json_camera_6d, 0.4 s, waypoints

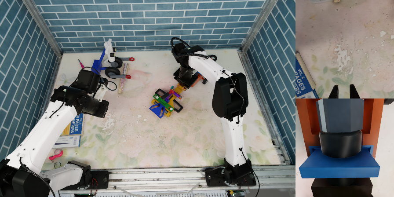R 190 -73 940, 12 41 91, 71 60 -36, 48. L -191 46 756, 12 21 97, 95 25 -17, 16. Camera 833, -1 -51 -86
{"right": {"position": [0.190, -0.073, 0.940], "rotation": [0.695, -0.686, 0.217, 0.709, 0.604, -0.364], "gripper": 0.048}, "left": {"position": [-0.191, 0.046, 0.756], "rotation": [0.276, -0.947, 0.167, 0.954, 0.248, -0.170], "gripper": 0.016}}

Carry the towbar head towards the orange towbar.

{"right": {"position": [0.191, -0.065, 0.958], "rotation": [0.697, -0.678, 0.234, 0.709, 0.601, -0.369], "gripper": 0.034}, "left": {"position": [-0.191, 0.046, 0.756], "rotation": [0.276, -0.947, 0.164, 0.953, 0.247, -0.175], "gripper": 0.016}}
